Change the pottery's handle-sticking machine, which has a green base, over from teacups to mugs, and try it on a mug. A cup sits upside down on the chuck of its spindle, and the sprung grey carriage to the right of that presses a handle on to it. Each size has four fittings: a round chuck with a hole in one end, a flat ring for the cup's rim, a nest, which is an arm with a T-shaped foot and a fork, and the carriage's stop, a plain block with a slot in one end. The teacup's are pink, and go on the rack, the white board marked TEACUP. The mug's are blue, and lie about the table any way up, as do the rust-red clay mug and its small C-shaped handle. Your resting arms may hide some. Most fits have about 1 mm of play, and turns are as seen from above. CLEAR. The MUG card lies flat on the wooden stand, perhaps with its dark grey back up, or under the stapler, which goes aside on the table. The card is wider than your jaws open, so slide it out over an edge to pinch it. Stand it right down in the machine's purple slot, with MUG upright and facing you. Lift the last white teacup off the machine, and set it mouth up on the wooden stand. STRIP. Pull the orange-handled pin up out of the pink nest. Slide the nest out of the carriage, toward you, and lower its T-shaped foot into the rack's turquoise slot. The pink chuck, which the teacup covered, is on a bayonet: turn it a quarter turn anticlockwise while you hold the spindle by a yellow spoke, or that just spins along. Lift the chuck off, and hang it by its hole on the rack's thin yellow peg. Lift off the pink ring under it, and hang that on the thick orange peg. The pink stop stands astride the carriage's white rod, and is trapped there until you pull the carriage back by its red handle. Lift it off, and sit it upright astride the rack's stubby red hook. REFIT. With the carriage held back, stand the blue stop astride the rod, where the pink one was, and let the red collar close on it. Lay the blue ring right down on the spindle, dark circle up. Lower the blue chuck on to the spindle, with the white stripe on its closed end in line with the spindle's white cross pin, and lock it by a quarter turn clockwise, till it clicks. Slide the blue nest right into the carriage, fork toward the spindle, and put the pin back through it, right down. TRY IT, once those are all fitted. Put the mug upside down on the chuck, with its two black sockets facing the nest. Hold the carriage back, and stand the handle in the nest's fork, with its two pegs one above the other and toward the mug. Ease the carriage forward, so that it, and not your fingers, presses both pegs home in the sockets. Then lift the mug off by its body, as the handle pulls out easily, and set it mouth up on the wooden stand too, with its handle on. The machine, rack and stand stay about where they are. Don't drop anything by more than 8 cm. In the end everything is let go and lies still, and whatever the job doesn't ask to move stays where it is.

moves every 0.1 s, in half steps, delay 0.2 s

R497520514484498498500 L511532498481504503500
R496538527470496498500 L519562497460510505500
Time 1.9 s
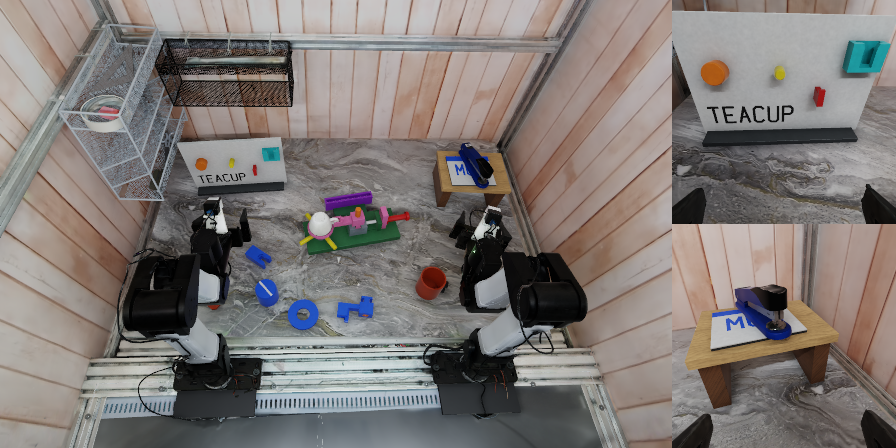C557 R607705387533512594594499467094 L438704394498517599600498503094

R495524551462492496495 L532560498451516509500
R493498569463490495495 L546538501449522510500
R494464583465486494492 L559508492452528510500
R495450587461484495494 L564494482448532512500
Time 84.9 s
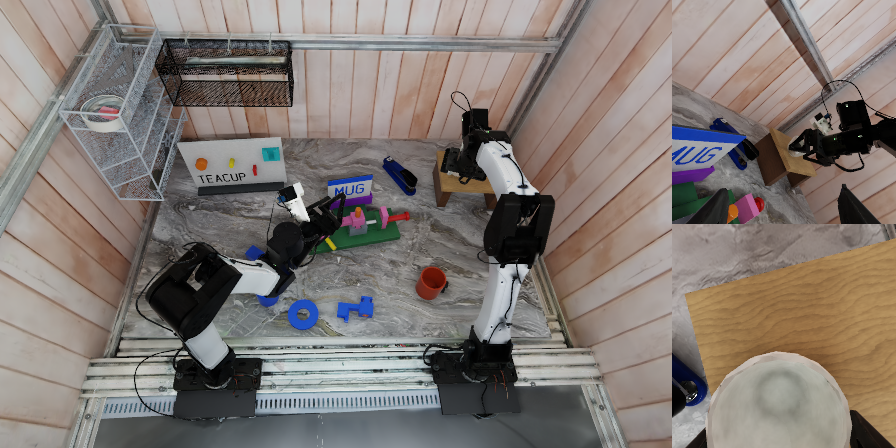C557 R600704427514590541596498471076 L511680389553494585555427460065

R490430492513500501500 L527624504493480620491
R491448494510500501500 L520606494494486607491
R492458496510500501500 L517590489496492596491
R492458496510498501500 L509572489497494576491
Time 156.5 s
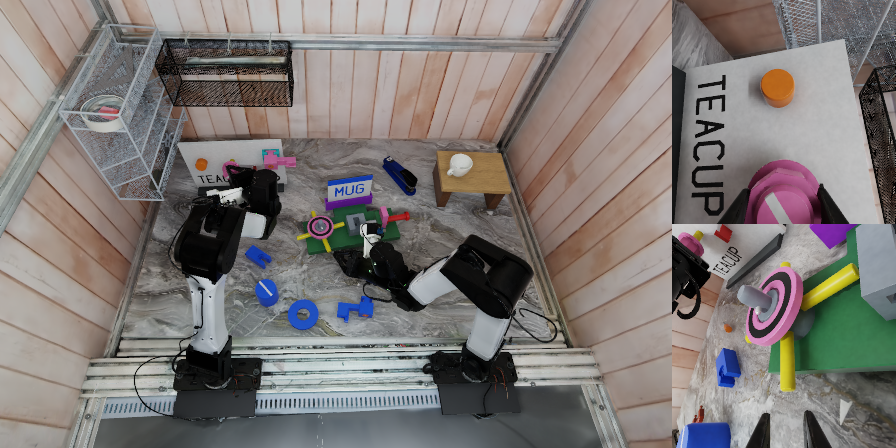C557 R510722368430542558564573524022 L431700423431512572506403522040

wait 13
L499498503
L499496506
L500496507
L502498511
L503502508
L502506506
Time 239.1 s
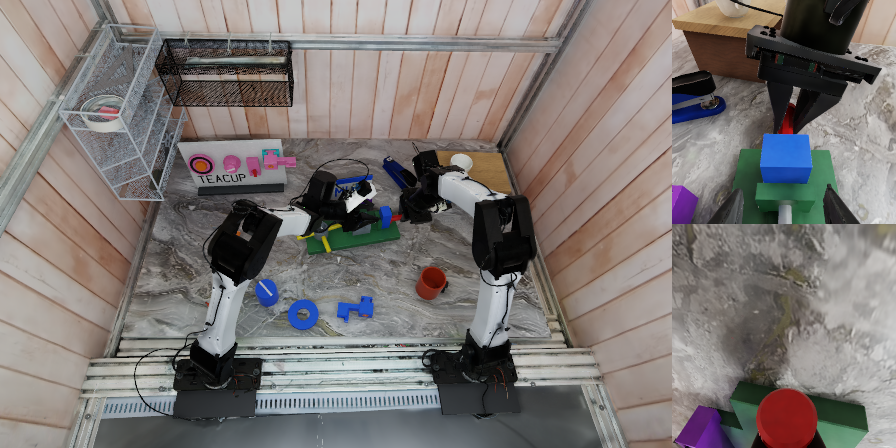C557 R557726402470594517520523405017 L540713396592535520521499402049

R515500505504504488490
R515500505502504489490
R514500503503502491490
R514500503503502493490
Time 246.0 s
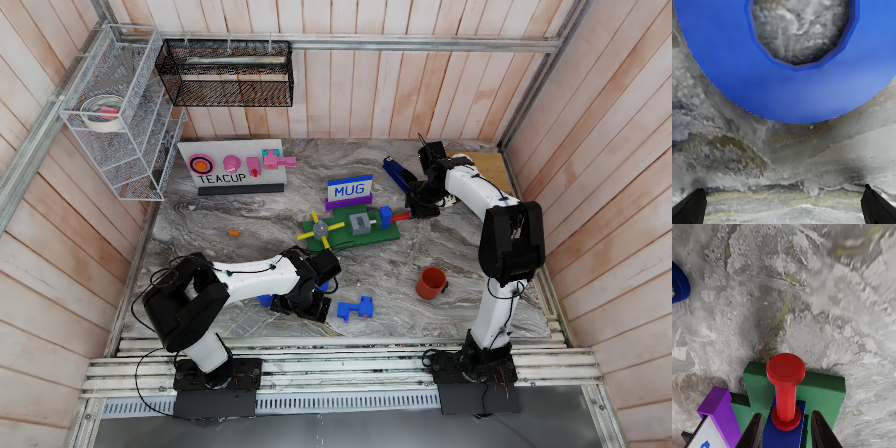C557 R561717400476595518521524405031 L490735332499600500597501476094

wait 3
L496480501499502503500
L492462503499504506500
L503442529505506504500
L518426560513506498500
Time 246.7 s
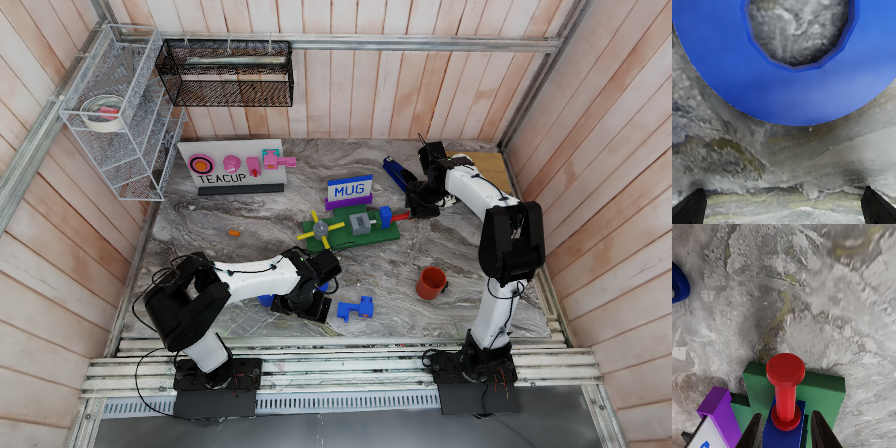C557 R561717400476595518521523405031 L490735332497600499597502476094

L535416590525504491500
L540416605530502487500
L532446592525502491500
L521476572518502495500
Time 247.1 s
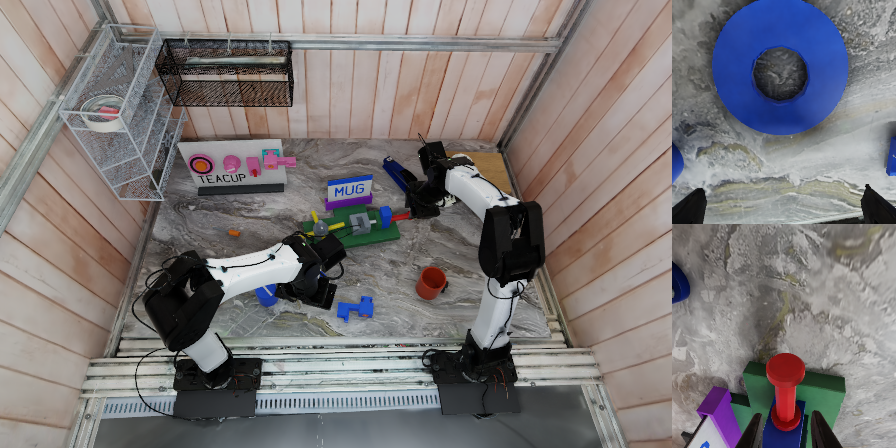C557 R561717400476595518521523405031 L496724343503600508597499476094

L511498553513502498500
L508500538511502498500
L506498532511502498500
L504500524509502499500
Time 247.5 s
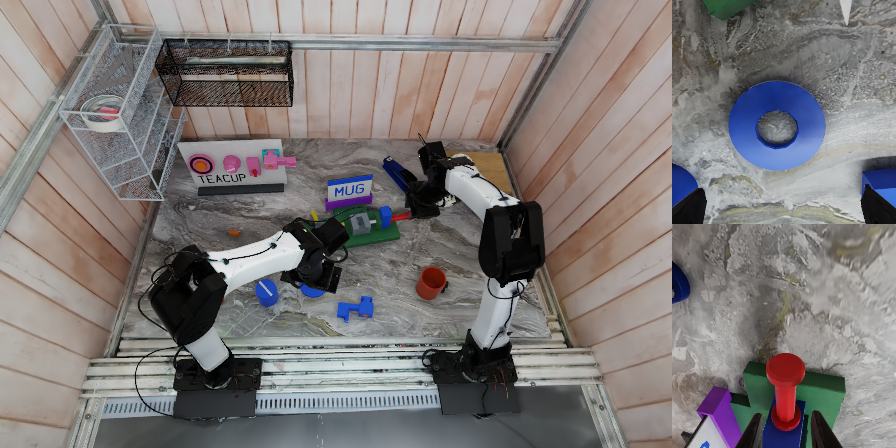C557 R561717400476595518521524405031 L497722350503599513597500476094

L500506519507502500500
L495510515504502502500
L493514512
L491516511
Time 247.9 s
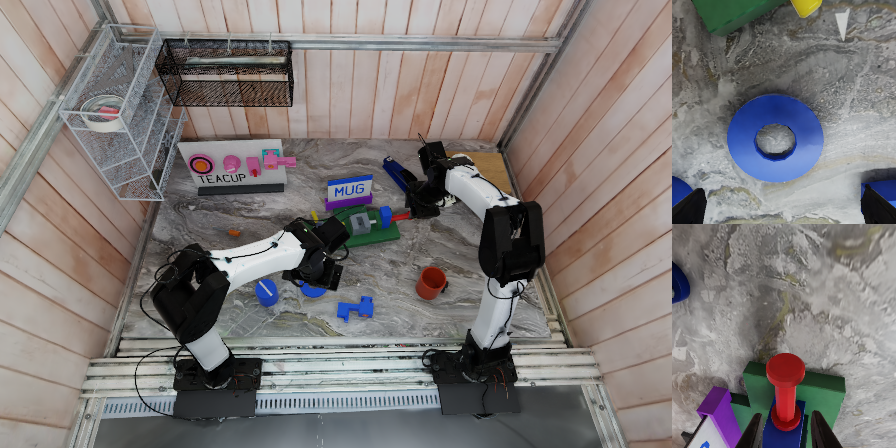C557 R561717400476595518521524405031 L498723351504599515597500476094

L492512510
L495506511
L499502513
L499500513
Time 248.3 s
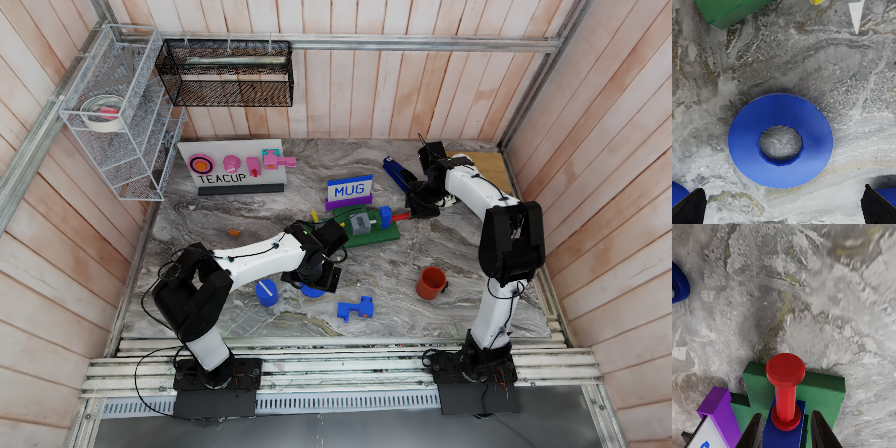C557 R561717400476595518521524405031 L497726351503599514597501476094

L498500511
L495500511
L497500509
L497500507
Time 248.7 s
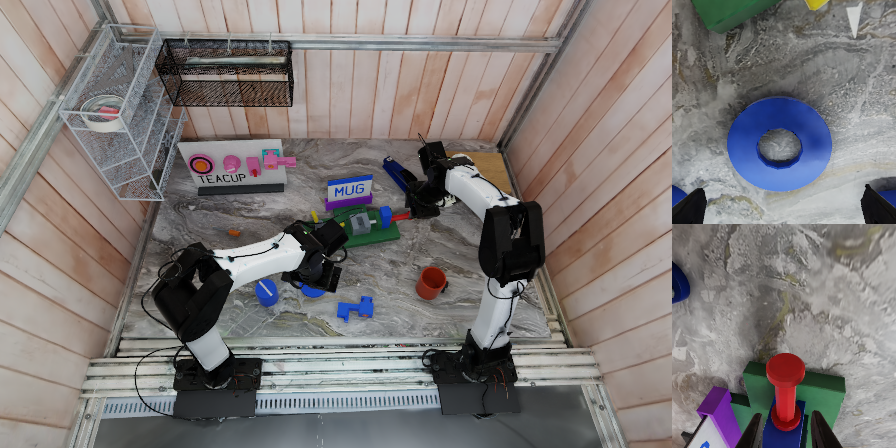C557 R561717400476595518521524405031 L497726352503599515597501476094

hold
hold
hold
hold
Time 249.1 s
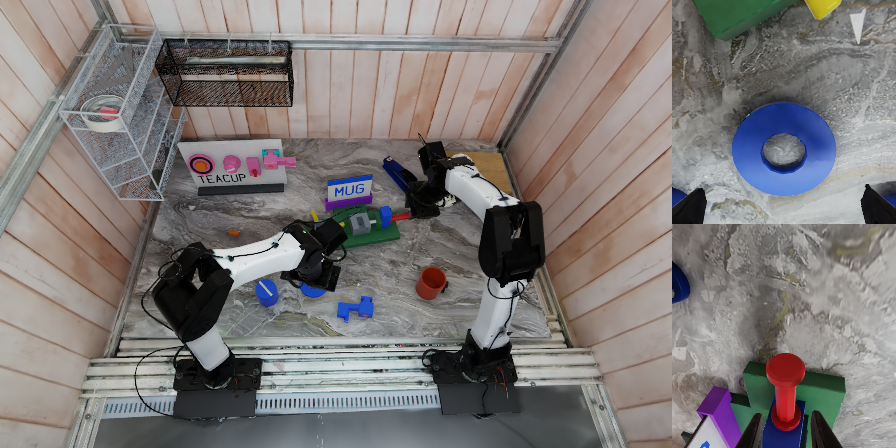C557 R561717400476595518521524405031 L497726353503599516597501475094

L502514503498500501500
L502526506498502501500
L502528506
L502526503
L505520504
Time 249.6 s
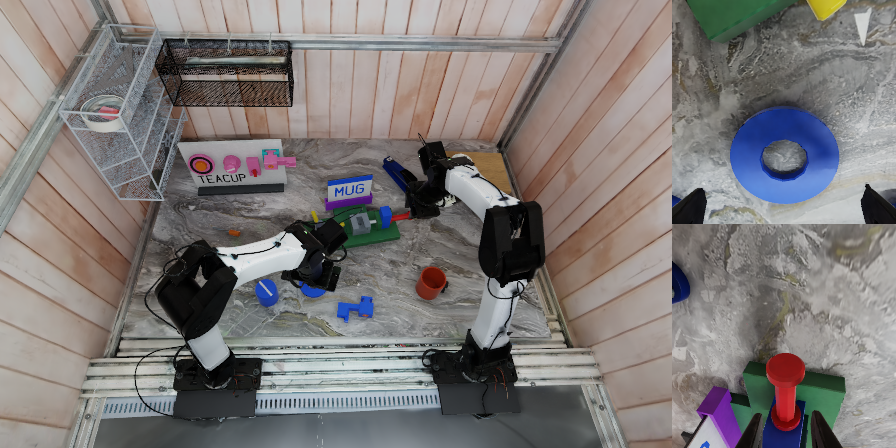C557 R561717400476595518521524405031 L497728353502599515597502475094

L506518506
L506520506
L505518504
L504516502
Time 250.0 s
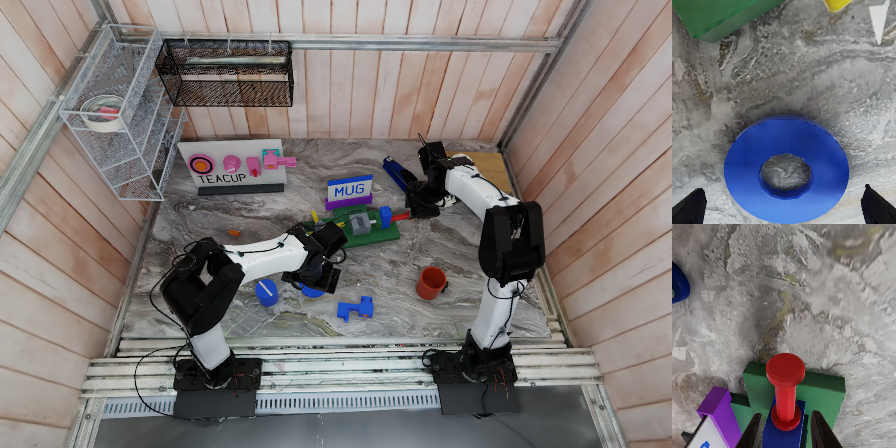C557 R561717400476595518521524405031 L497732354502599515597502474094

L504514502
L504514502
L504510502
L503506501
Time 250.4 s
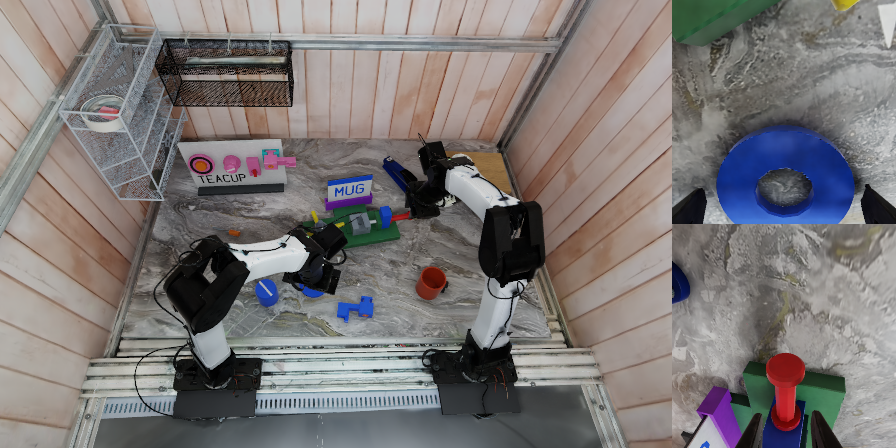C557 R561717400476595518521524405031 L497734354502599516597502474094

hold
hold
hold
hold
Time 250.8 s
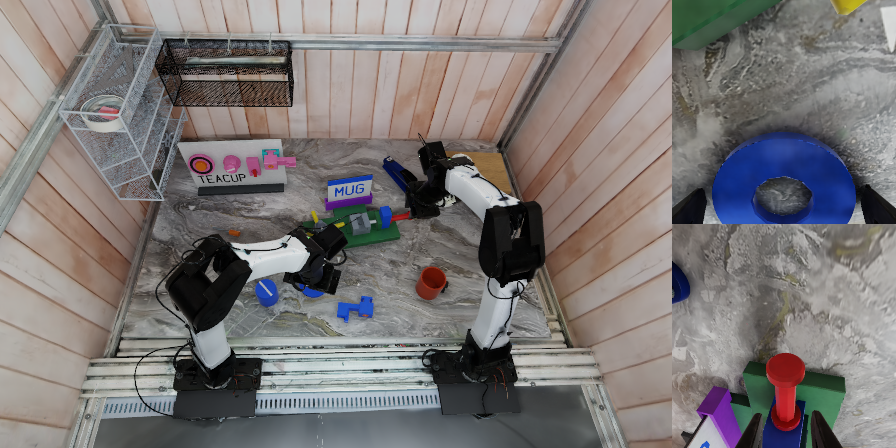C557 R561717400476595518521524405031 L497735354502599516597502474094

L501500497499500498493
L499500498499502498493
L499500498499502498486
L502498499499500498486
L503498498499500498486
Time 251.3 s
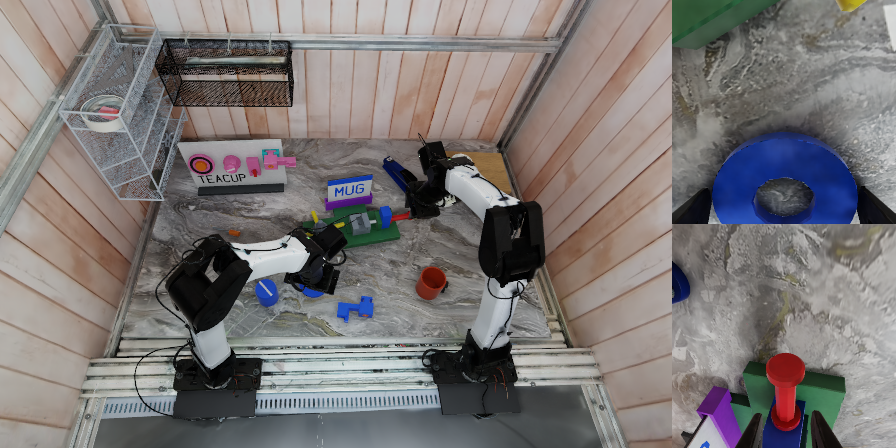C557 R561717400476595518520524405031 L497736354502599516596502474085

L503498498499500498486
L503498498499500498493
L503498498499500498493
L503498498499500498493
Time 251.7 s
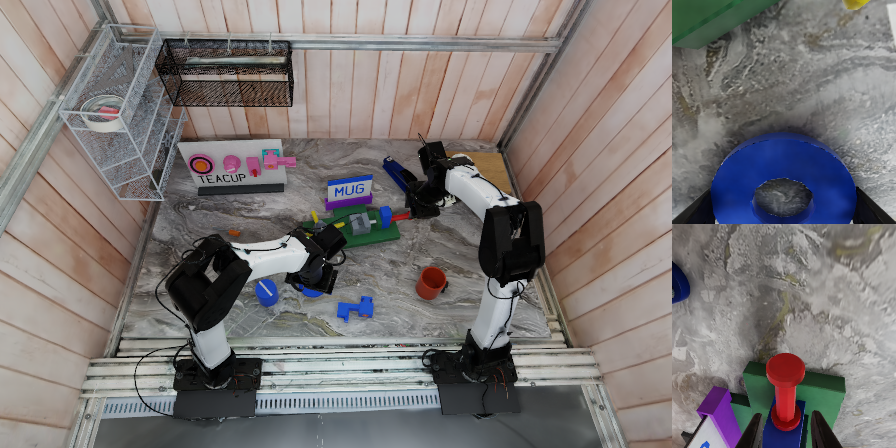C557 R561717400476595518520524405031 L497736354502599516596502474080

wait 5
L492480491496500505490
L482462480491500508490
R486482485493496507507 L495434492496496501490
R474466472484494515507 L510410508504492492490
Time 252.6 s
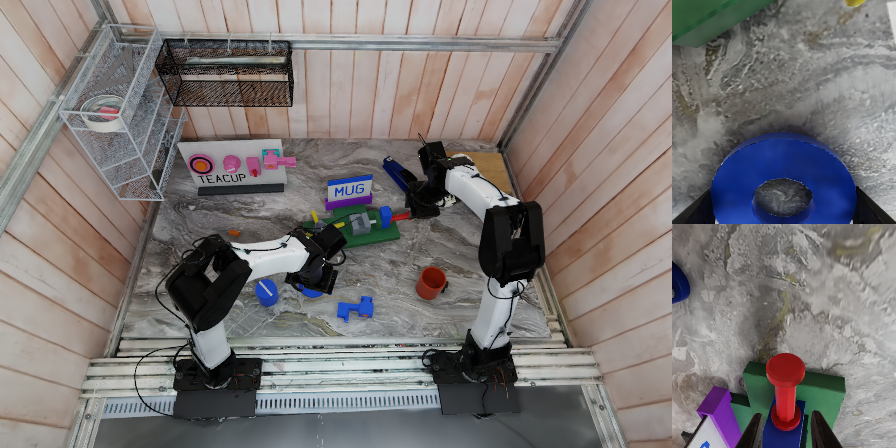C557 R561717400476595518520524405031 L496735354502599514596502474080

R449430469484488527517 L542390535516482470490
R431398476489484538514 L566382553522470454490
R412374472491480549524 L577378566525458436490
R402364459491476559518 L584374577527448420490
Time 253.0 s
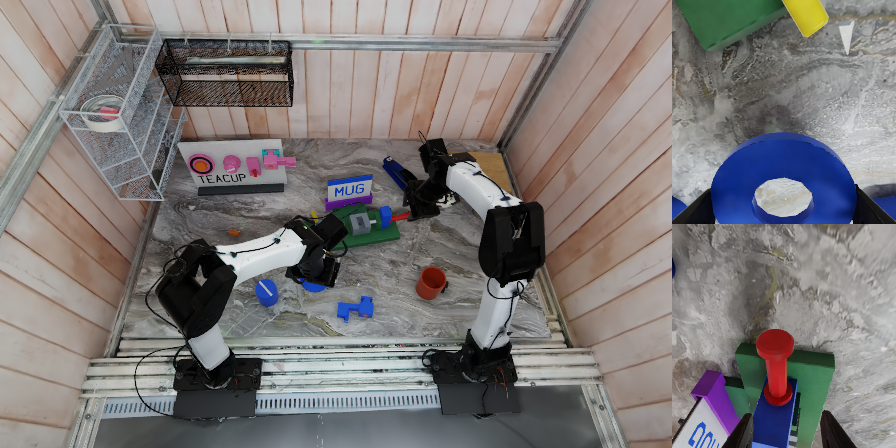C557 R558711398469594513521520404047 L500723355508599515597496477080

R392360442490470564526 L582356580526446409490
R389358429490466569517 L580338581526448401490
R392356420487466571518 L569324572522456399490
R399352416488466573510 L561318563521462400490
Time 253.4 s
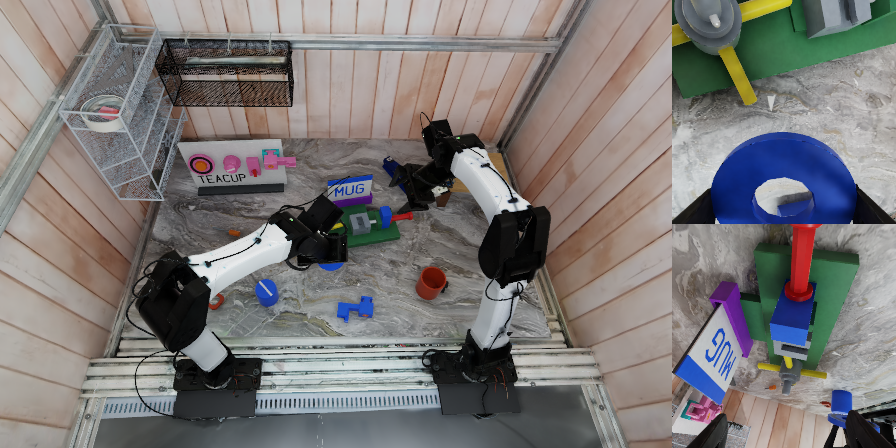C557 R544690394441580505524524406083 L511702366540586533591458499080

R412350417488466570506 L544316548518470404490
R423350416490468569500 L533316536519476409490
R439358425495472561500 L519328526518484419490
R452372431495474554500 L509340518519488427490
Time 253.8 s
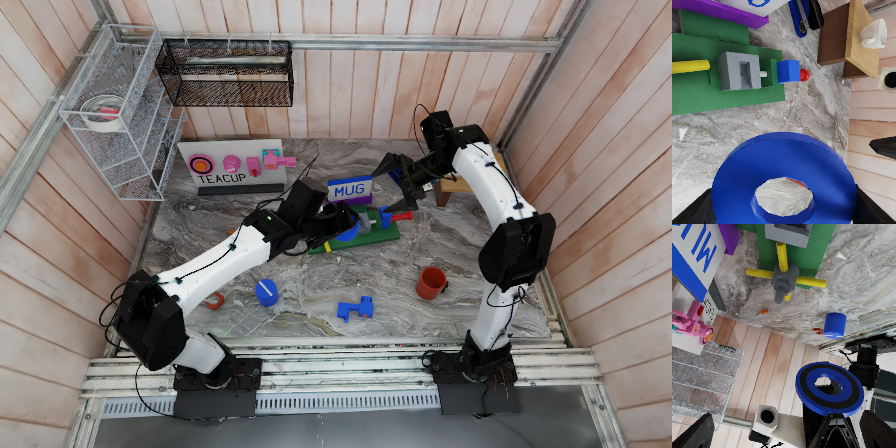C557 R533673385421561494528526408093 L516681372562563547568427508080

R465394447499480542500 L503370512517492446490
R474414460502484532500 L500396507515494457490
R483442470503488522500 L499426506514496470490
R487460480503490515500 L500444507513498480490
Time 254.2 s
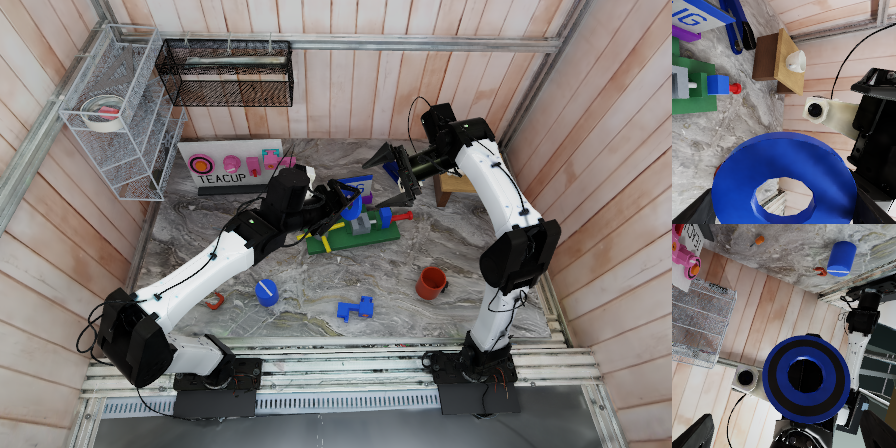C557 R527657377410542485530531410093 L517663374574540554543410508080

R490470485503492512500 L498458508512498485490
R490476488504494509500 L498462508511498488490
R491480489504494509500 L498462508511496488490
R490480492503494508500 L500464507512496490490
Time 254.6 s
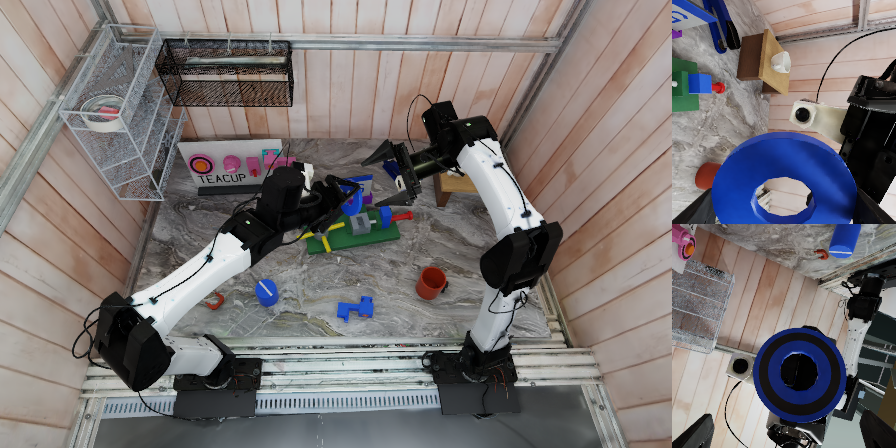C557 R526654375409538483530532410093 L517659374576536554538408508080

R493482493504496507500 L499466506511498491490
R495486496503498505500 L498474504509498492490
R497496499 L498484504507498496490
L499494503
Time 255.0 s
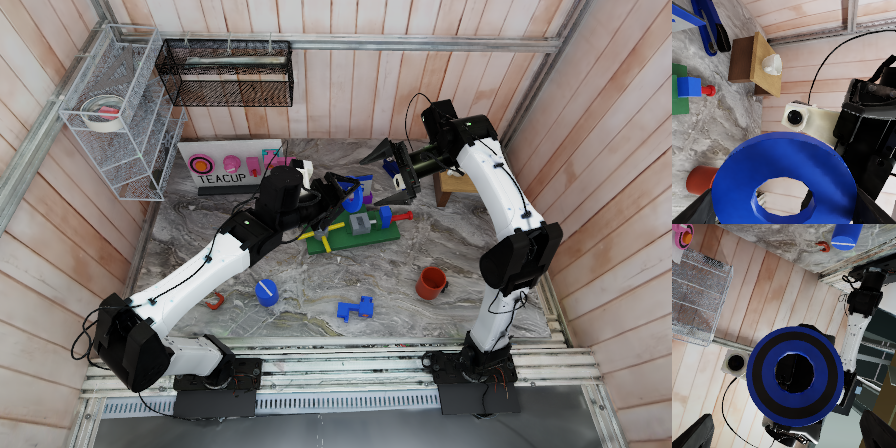C557 R525652374408535481531534411093 L517656375577531555534406505080

hold
L500504500
L500506500
L500506500
